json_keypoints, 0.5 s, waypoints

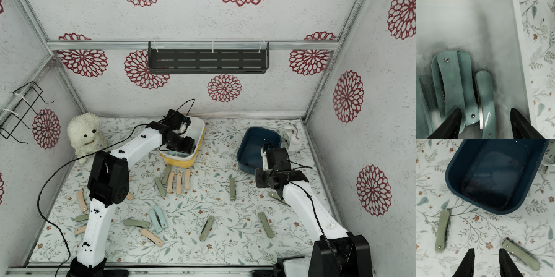R 326 -271 130, 56 3 -83, 6 -100 0, 31. L 500 28 75, 33 -39 -86, -39 -89 25, 56. Camera -130 -62 893, 64 0 -77, 0 -100 0
{"right": {"points": [258.1, -273.9, 229.3, 324.1, -245.0, 130.0, 327.0, -296.0, 130.2]}, "left": {"points": [460.7, 74.8, 178.8, 485.2, -5.2, 84.9, 514.7, 61.9, 65.9]}}

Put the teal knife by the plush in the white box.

{"right": {"points": [258.2, -274.0, 229.3, 324.2, -244.6, 130.0, 327.1, -296.8, 130.2]}, "left": {"points": [442.5, 82.2, 230.8, 469.2, 7.0, 133.4, 494.9, 76.4, 116.5]}}
